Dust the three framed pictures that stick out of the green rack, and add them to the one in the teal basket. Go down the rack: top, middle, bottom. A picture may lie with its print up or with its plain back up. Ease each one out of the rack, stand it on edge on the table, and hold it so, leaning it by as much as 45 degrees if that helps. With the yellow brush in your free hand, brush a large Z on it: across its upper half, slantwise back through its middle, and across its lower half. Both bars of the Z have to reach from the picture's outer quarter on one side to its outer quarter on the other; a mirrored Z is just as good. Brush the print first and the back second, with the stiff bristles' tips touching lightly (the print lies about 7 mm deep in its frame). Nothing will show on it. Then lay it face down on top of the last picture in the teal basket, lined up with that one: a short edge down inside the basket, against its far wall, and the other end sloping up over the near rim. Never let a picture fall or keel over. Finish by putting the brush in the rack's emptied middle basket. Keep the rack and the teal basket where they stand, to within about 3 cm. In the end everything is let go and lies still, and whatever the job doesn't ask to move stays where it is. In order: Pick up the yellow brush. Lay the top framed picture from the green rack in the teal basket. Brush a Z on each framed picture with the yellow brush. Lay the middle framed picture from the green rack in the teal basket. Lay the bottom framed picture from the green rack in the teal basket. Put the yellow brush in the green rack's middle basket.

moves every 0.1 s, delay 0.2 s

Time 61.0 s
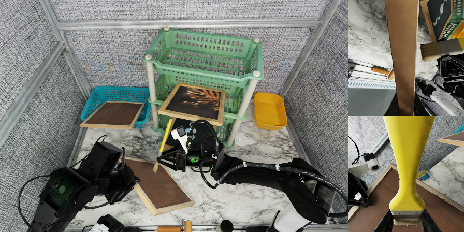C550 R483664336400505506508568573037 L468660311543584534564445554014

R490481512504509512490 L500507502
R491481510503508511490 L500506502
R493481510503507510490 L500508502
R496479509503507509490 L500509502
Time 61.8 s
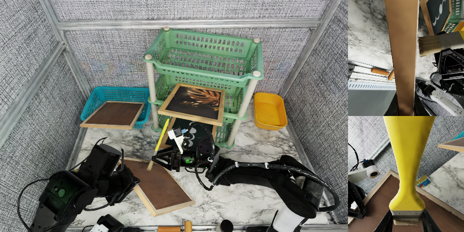C550 R479664338400500509507567574037 L468661311544583535564444553014

R499484507502505507490 L500506502
R499487506502504505490 L500506502
R500491504502503504490 L499505502
R500495502501502502490 L499504501
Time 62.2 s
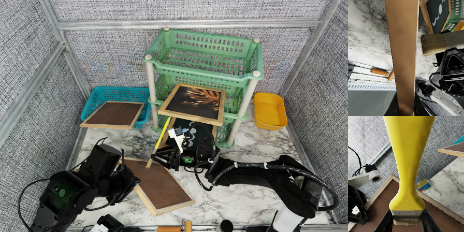C550 R479661339401496513507567574037 L468661311544582536563443552014

L499504499
R500502499 L499503499
R500503499 L498503499
R500503499 L498503499
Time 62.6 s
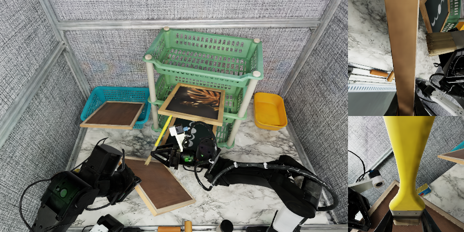C550 R478659340401493515506566575037 L469661312544582536564443552014

R500503499 L498503499
R500503499 L498503499
R500503499 L498502499
R500503499 L498502499
R500503499 L498502499
R500503499 L498502499
R500503499 L498502499
R500503499 L498502499
R501502500 L499502498
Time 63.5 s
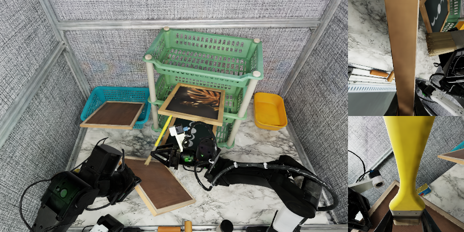C550 R478659340401493515506566575037 L469661312545582536564442551014

R501502500 L499502498
L499502498
L499502499
L499502498
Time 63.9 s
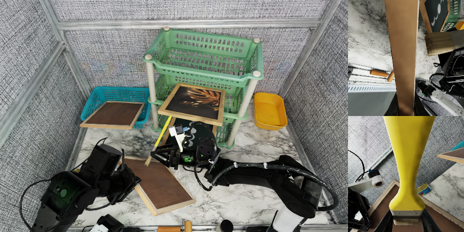C550 R478659340401494515507566574037 L469661312545582536564442551014

R487505505500501499490 L499502498
R473509510500502499490 L499502499
R465510512500503498490 L499502499
R471508507500503499490 L499502499
R481504501501503500490 L499502499
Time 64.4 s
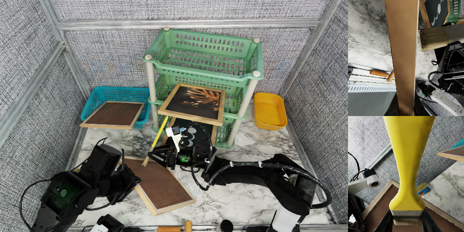C550 R472663341401496514508567574037 L469661312545582536564442551014

R493499495502502502490 L499502499
R498499489503501502490
R508500476505498502490
R517500465506496502490
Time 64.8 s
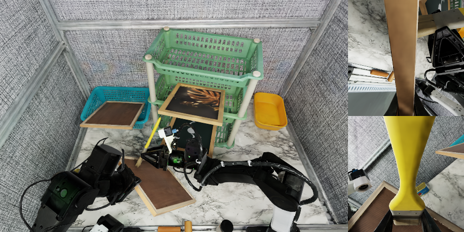C550 R469665341402496517510567573037 L468662312544582536564443551014

R522500456507493501490
R523495451508491502490
R523494449509489502490
R524494447509488503490
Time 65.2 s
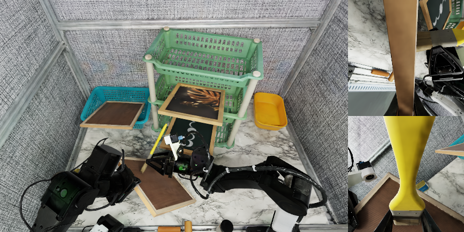C550 R476666334402495517510564576037 L468662311544583536564444552014

R518494456507489502490
R518494455507489502490
R520495454508489502490
R525497449508489502490
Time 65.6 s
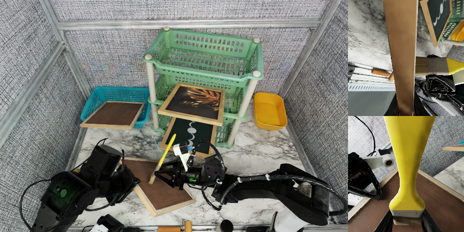C550 R483665323401492512505559580037 L468662311544583535564444552014

R517497458507489501490
R515498461506490501490 L501499502
R516500461506490501490 L501499502
R513504471504492500490 L501499502
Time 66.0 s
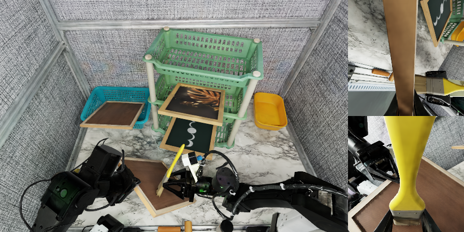C550 R490664313401490507500554584037 L468662311544583535564444552014

R507506483503494499490 L501499502
R500514504501499498490 L501499502
R498522518500502498490 L501499502
R498522517500502498490 L501499502
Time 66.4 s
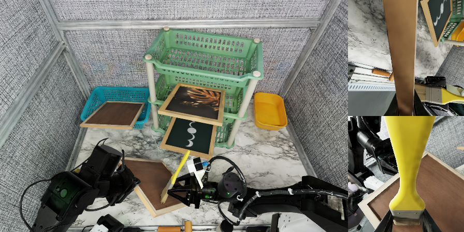C550 R493664309401488504497551586037 L468662311544583535564444552014

R497527523499505496490 L501499501
R496525526499506497490 L502499501
R497521522499506497490 L502499501
R495526528498507496490 L501499501
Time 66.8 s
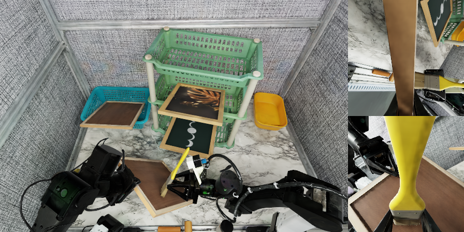C550 R492670318401488511503552586037 L468662311543583535565444552014

R495525532499509496490 L501499501
R494521528499507497490
R494525530499508496490
R494525533499510496490
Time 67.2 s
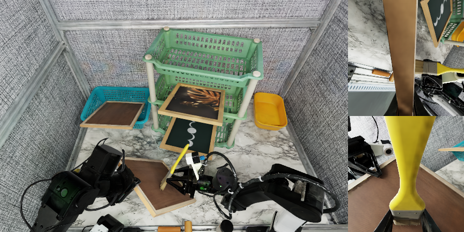C550 R492676325402490518510553584037 L468662311543583535565444552014

R494520528499508497490
R494522530499509497490
R494523533499510497490
R494520528500509497490
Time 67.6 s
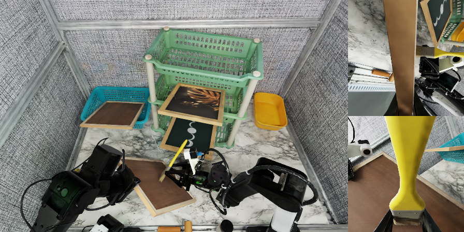C550 R490682334404493526518553583037 L468662312543583536564444552014

R494523530499510496490
R494524533499510495490
R493527538499511495490
R493531537498511494490
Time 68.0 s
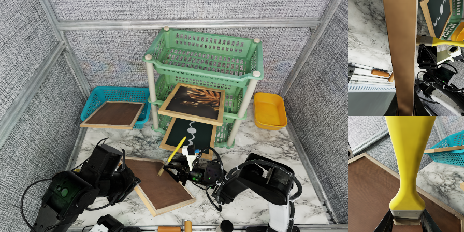C550 R488687343406494535526553581037 L468662312543583536564444552014

R495527528498509495490
R496521519499507496490
R501514506498503496490
R505510496496499495490
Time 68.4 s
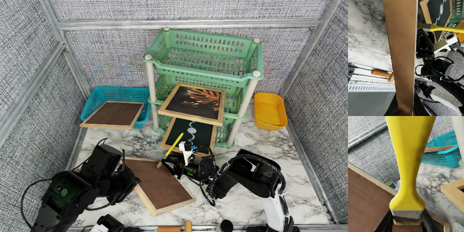C550 R487694352410498544536553577037 L468662312543583536564444552014

R513510481493495493490
R520511468489491490490
R517508467489490492490
R516506464488487492490
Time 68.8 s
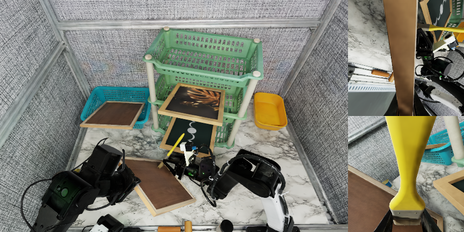C550 R491696350410504544539554575037 L468662312543583536564444552014

R518507462486486492490
R520509460485486491490
R520510457484485491490
R521512455483485491490
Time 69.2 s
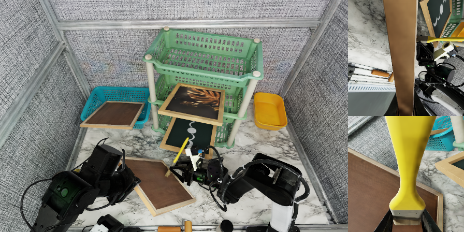C550 R498696341407514535536559573037 L468662312543583536564444552014

R520514458483486491490
R520516457483486490490
R520517457482487490490
R517518461483488490490
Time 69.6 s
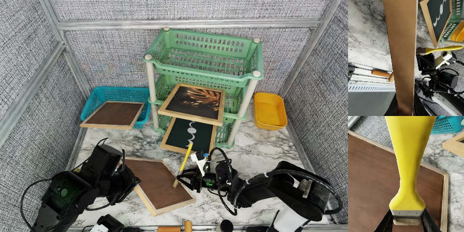C550 R504695331406522525533564569037 L468662312543583536564444552014

R514518467485489492490
R515511481488491493490
R519506489490492494490
R517504491492493495490
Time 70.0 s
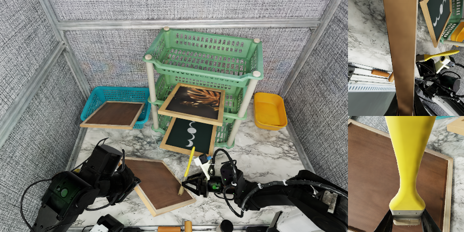C550 R509696325406529516533569564037 L468662312543583536564444552014

R515499497495495497490 L501496500
R512495500498496498490 L501494501501501499490
R511491503499497500490 L500492501
R508487504501497501490 L501491501
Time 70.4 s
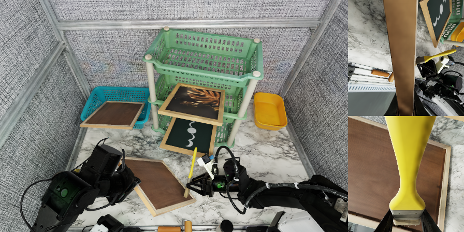C550 R513697325407534512534572561037 L468662312543583536564444552014

R505486504502497502490 L501490501502500499490
R503485504502497502490 L501489500
R503483505502497502490 L500488500503500498490
R503483506503498503490 L500487501503499497490
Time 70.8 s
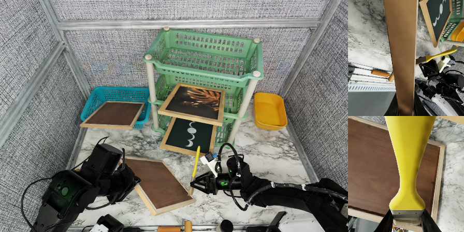C550 R516697326407535511534572560037 L468662312543583535565444552014

R503483505503498503490 L500487501503499497490
R501486503503498502490 L501487501503500497490
R500487502502498502490 L501487501503500497490
R498487502503498503490 L502487502503500497490
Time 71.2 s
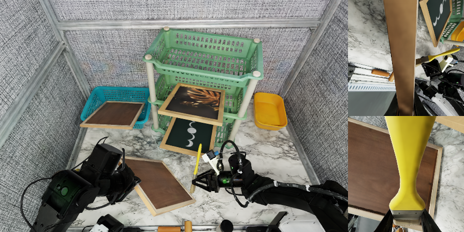C550 R518695327407535511534572560037 L468662312543583535565444552014

R498487502503498503490 L502488502503500497490
R498487502503498503490 L502488502503500497490
R498487502503498503490 L502489502504500497490
R498489502503499503490 L503490503504500497490
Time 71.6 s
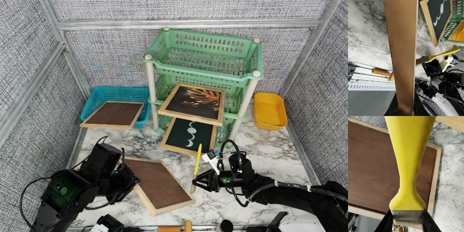C550 R518695327407535510534572560037 L468661311543583535565445553014

R499492501 L503493503503500498490
R500496500 L502495502503500498490
R500498501 L502496502
L502497502
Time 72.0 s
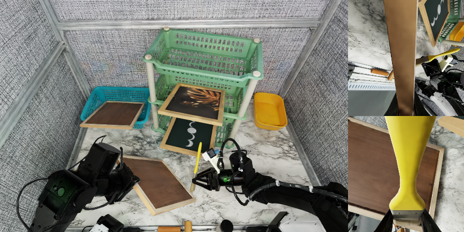C550 R517693327406533510532572562037 L468659312544582536564443552014

L502498503
L501499502
L501499502
hold
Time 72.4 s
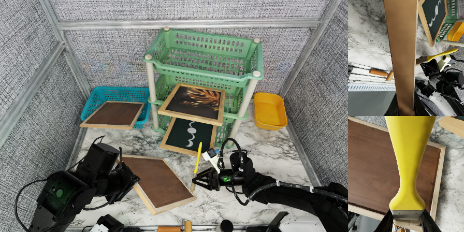C550 R517692328406533510531572562037 L468658312545581538563441551014

hold
hold
hold
hold
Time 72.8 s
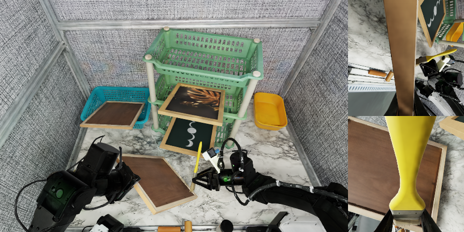C550 R517692328406532510531572563037 L468658312545581538563441551014

hold
R513497506500504498490
R526492512501508497490
R525492510501507497490
R528491508501507496490 L494497500500496501490
R531496506499507495490 L487492500501492503490
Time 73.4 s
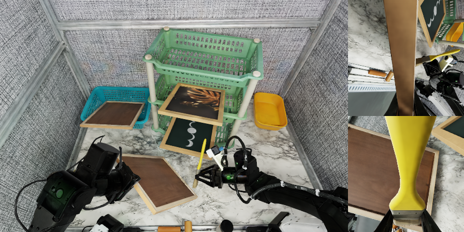C550 R523688332407531519536569563037 L468658312545581538563441551014

R536495508498509494490 L482488500502489504490
R538491508499510494490 L480484501503487503490
R538491506499510494490 L480483503503486503490
R539492505498510494490 L481482503503485502490
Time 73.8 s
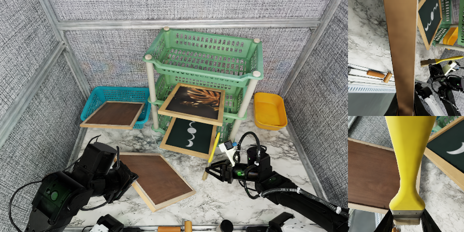C550 R534684337411533531545566560037 L466654313543579544559439553014

R529497500497507495490 L483487503502488502490
R528496499497507495490 L486484507503488501490
R530494498497508495490 L489480510504489500490
R537489501498510495490 L491473513506489498490
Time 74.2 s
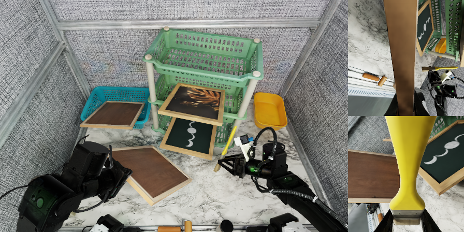C550 R546679341418536544556562555037 L463647314539576552552435556014

R528491499498507496490 L492478512506490498490
R527493496497507496490 L492478514507491498490
R528494495496508496490 L493476516508491497490
R535488496497510496490 L494470521511491496490
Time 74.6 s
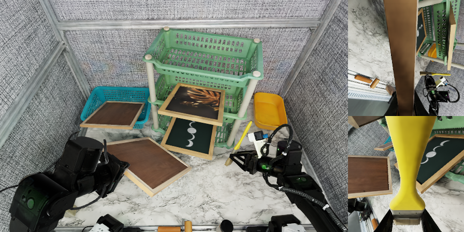C550 R556674344424537554564558550037 L462640316538572558546431556014

R526490495498507497490 L496474518510493497490
R525490493498507497490 L495474519511493497490
R526492492497508497490 L493473519512492497490
R533486494498511497490 L490470522513491496490
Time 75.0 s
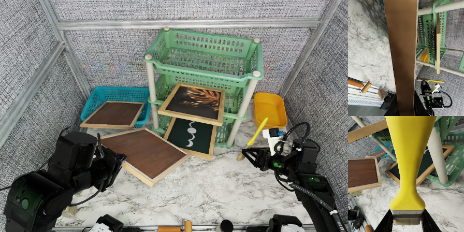C550 R568669346434539564573554542037 L461634320537567564541426554014

R523488493498507498490 L492473519512493497490
R522489492498507498490 L488475519512492498490
R524490491498508498490 L485478518513491500490
R529487492498510498490 L481479518513490501490
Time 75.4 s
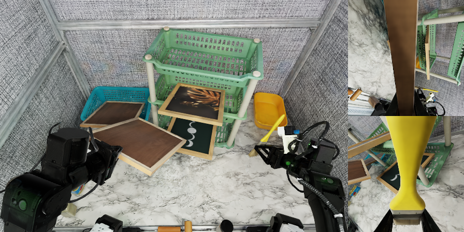C550 R579664346445540573580550533037 L458628324533561572533421552014

R530485492498510498490 L474481518513488503490
R529485491498509498490 L467483517514486504490
R518492491497506500490 L475486513512490504490
R505500492497501502490 L474489514512490506490
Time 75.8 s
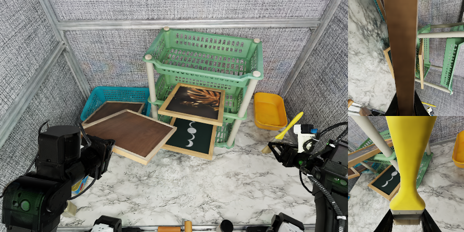C550 R592656346461540583588543521037 L450626328521557580525418552014

R494505493496498503490 L472489516512490507490
R491505494497497504490 L465489524514488506490
R492504495497497504490 L462486531516487507490
R493503495497498504490 L472484530515492507490
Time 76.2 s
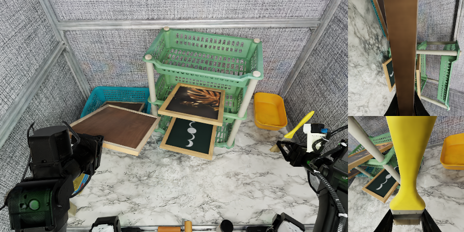C550 R595655345464541584589542517037 L440626332506553585520416551014

R493503495497498503490 L478484536515497506490
R494502496498498503490 L479486541514498504490
R496501498 L477489544514497503490
R497500499 L478494546512498502490
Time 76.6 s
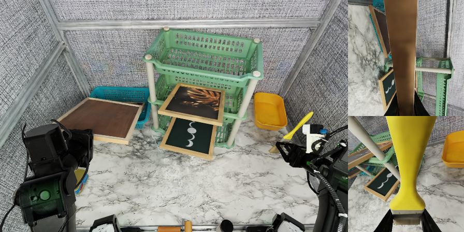C550 R594656344462542582588544518037 L433626340497546589517413546014

L480496546512499501490
L482496543511499500490
L485495542511499500490
L487496542511500500490
